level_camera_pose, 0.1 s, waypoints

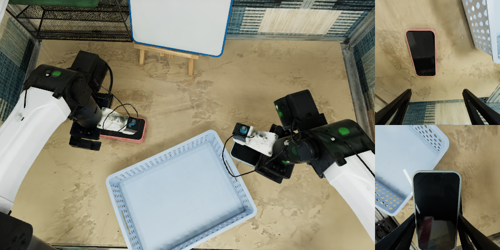R 189 608 127, -17 98 11, 42 -3 91, 74. L -238 623 206, -9 100 1, -14 -1 -99, 93. Camera 756, -1 95 32, 100 1 0
R547652282483598511542497591074 L440656302491600501486499401093

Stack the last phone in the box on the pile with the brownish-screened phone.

R557651288477597507529500596063 L440656302492600501486500401094
